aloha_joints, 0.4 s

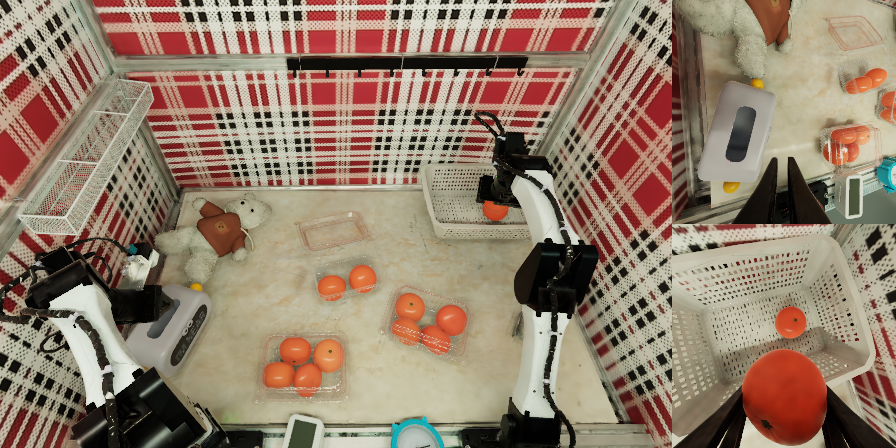R joints -4 134 134 -61 13 9, 557 -385 169, 44 -26 -86, -31 -94 13, 65. L joints 43 74 71 -77 30 40, 230 402 210, 44 -27 -86, -6 -96 27, 12. Camera -120 55 890, 64 0 -77, -1 -100 0
[0.746, 1.296, 1.240, -1.341, 0.525, 0.693, 0.13, -0.078, 2.333, 2.332, -1.073, 0.234, 0.152, 0.69]

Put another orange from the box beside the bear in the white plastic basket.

[0.746, 1.296, 1.240, -1.341, 0.525, 0.693, 0.12, -0.157, 2.407, 2.335, -0.940, 0.263, 0.039, 0.44]
